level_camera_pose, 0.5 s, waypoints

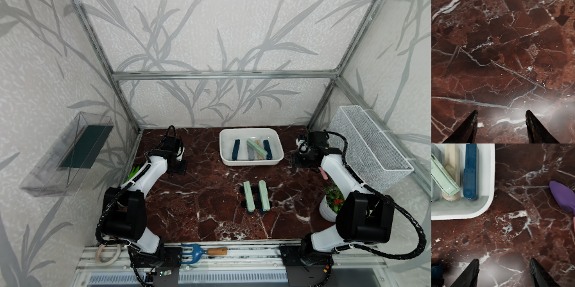R 391 734 496, -1 88 48, 100 1 1, 53. L -184 766 477, 6 92 38, 99 1 -16, 53. Camera 882, -1 77 64, 100 1 0
R598684374499588548600501501053 L454691369506592538599501484053

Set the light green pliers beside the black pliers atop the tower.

R598684374499588548600500501054 L454690370507592540599500483054
